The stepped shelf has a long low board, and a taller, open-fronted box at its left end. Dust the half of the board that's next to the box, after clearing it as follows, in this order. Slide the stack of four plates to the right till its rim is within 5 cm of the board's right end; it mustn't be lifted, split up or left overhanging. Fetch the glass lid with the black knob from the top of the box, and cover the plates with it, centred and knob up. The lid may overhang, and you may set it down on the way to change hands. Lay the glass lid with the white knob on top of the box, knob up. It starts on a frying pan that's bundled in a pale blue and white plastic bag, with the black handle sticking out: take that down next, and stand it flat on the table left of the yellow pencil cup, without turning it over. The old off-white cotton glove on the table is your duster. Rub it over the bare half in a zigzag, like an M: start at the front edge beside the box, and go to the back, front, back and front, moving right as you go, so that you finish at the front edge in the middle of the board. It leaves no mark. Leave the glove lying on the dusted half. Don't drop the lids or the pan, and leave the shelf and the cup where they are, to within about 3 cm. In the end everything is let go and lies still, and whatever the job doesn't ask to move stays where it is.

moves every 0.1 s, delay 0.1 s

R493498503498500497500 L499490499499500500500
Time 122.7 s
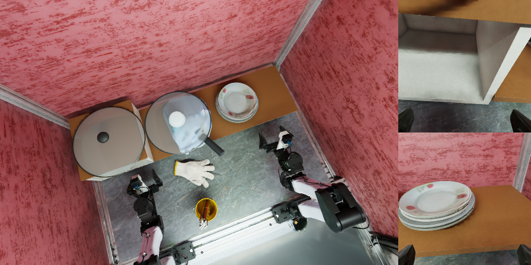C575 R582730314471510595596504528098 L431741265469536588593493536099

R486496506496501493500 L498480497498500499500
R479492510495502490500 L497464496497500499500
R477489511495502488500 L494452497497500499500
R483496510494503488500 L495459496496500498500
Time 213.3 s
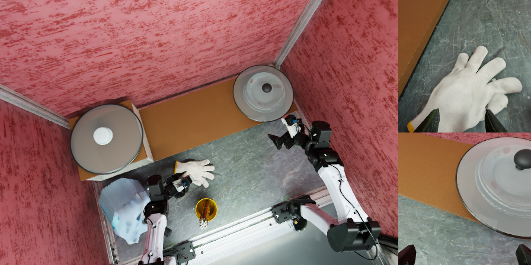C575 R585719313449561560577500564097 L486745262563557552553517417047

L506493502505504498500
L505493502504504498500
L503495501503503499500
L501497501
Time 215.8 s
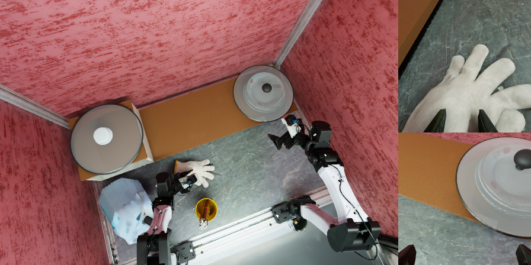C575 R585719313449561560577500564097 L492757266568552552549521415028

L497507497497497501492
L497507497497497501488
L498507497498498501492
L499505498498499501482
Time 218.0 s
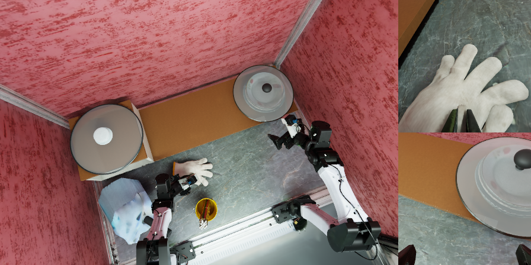C575 R585719313449561560577500564097 L492756264566555552551518416009

L500498502
L500498502
L500498502
L500498502
L500498501
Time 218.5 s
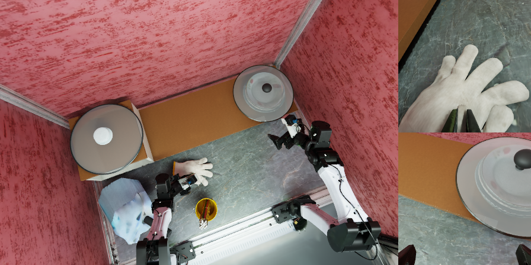C575 R585719313449561560577500564097 L492755264566555552551519416009

hold
L500488500
L500477500499500500491
L500458499497500500491
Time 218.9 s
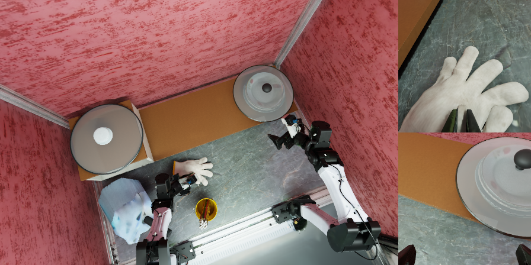C575 R585719313449561560577500564097 L491752265565554553551521416009

L500447497494500500491
L499444494491499500491
L498449491487497499491
L492465491485491499491
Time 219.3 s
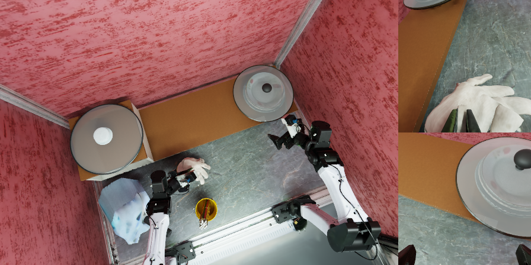C575 R585719313449561560577500564097 L491728269565551557551526418009

L487477494484485498491
L481495499485479498491
L476504506488474498491
L473509512491471499491
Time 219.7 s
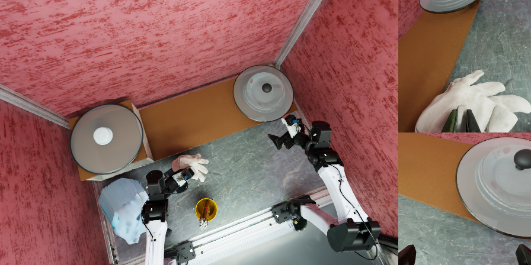C575 R585719313449561560577500564097 L487719270557555561564518425009

L470509515494470499491
L470510517496470499491
L471510517497470500491
L471509518498469500491
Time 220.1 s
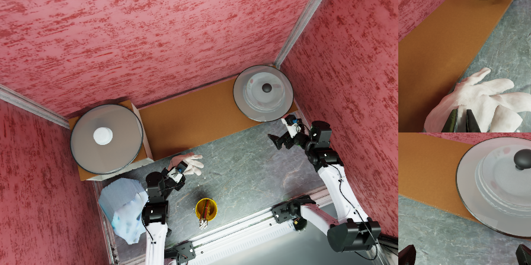C575 R585719313449561560577500564097 L479720275538557572582514445009

L470508519499469500491
L468509519499468500491
L467511519498468500491
L466513520498468500491
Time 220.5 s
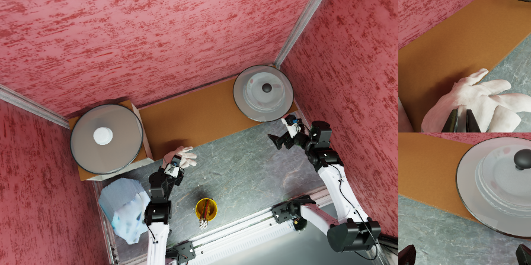C575 R585719313449561560577500564097 L472720280517557580594514470009

L466512521498468501491
L466505522500468501491
L466501523501468501491
L467502521501469501491
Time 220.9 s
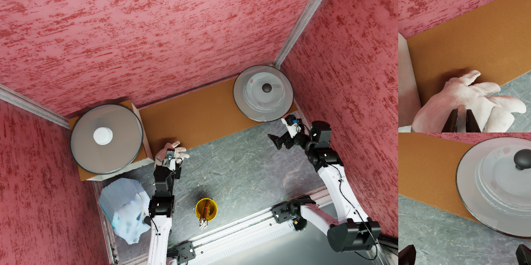C575 R585719313449561560577500564097 L465722285495559580599514496009

L467506519501469502491
L475520517500475503491
L482531515500479504491
L489539513500486504491
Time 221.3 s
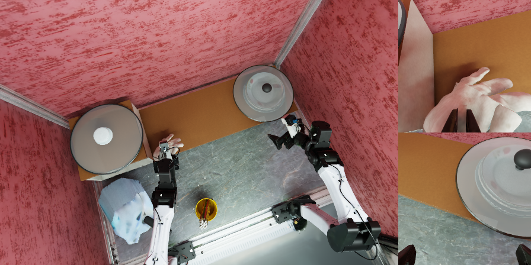C575 R585719313449561560577500564097 L458725291476559577597515519009

L494539511501490505491
L495528507502494504491
L496528504501495504491
L497527504501496504491
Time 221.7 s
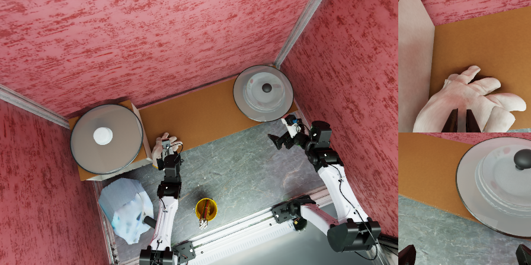C575 R585719313449561560577500564097 L458733294471557577596516525009

L497529504500496504491
L498530501499497504491
L497528500498497504491
L497524499498497504491
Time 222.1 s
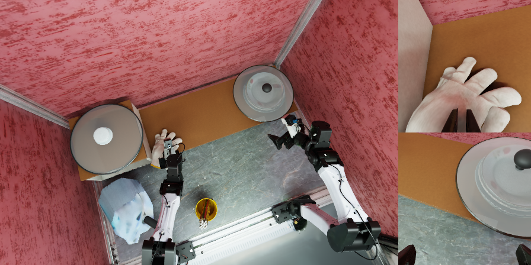C575 R585719313449561560577500564097 L459738296469555577595517526009

L497523499498497503491
L497524498498498503491
L497525497497498503491
L497526497497498504491
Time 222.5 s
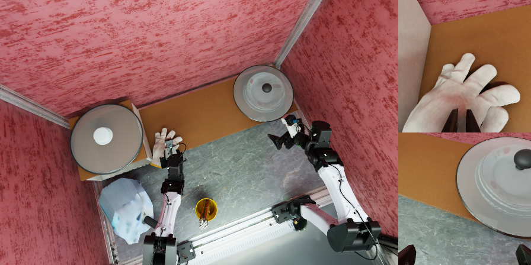C575 R585719313449561560577500564097 L459739297468554578595518526009

L497524496497498504491
L496521495497498503491
L495519495496498503491
L495517495496498503491
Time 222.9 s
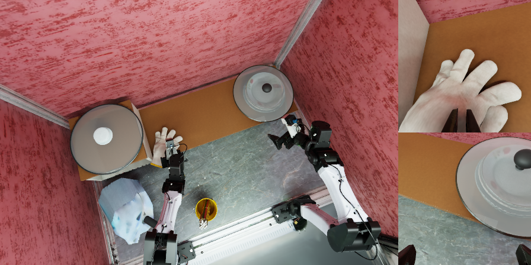C575 R585719313449561560577500564097 L460741297468553579595518526009

L495518495496498503491
L495518495496498503491
L496516494496498503491
L497511495497499502491
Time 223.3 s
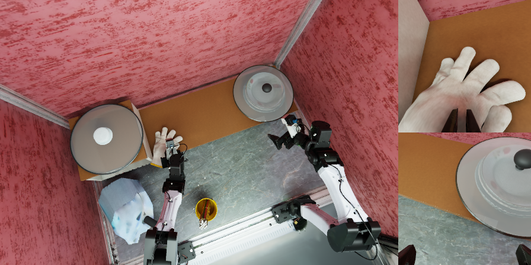C575 R585719313449561560577500564097 L459744297467554577594519527009

L498504497
hold
hold
hold
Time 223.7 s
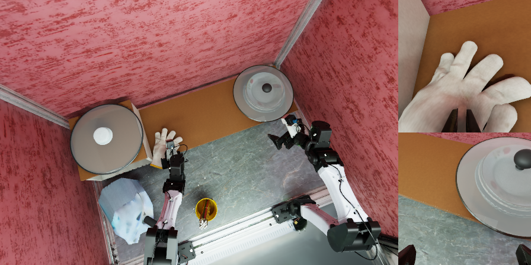C575 R585719313449561560577500564097 L459745296466555576594521527009

hold
L500503500
L500506500
L500502511500502500491
L500498521500505500491
L501496533500508500491
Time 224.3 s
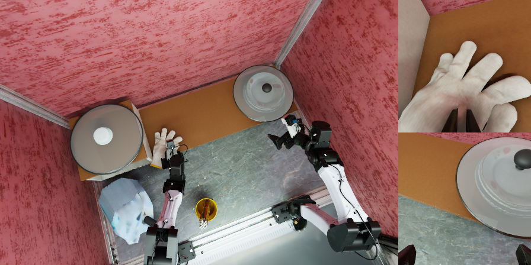C575 R585719313449561560577500564097 L459746298465554577594521527009

L503496542501511500491
L502497546501514500491
L501499546500515500491
L500503543499515501491
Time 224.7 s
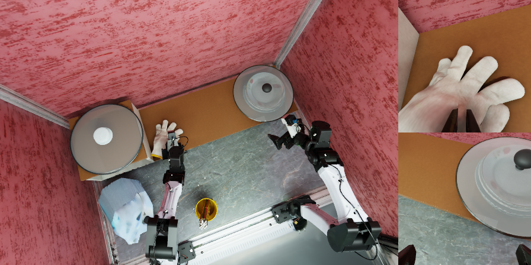C575 R585719313449561560577500564097 L459745311472552581596521520009

L503501543499515500491
L505498543500515500491
L506498543500515499491
L506499542500515499491
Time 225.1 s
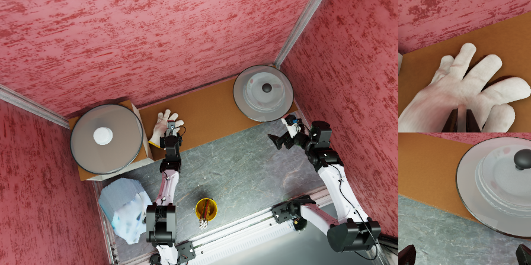C575 R585719313449561560577500564097 L459745324480550584597523510009

L506500542500515499491
L505501542500515498491
L505502541500515498491
L505505535499514498491
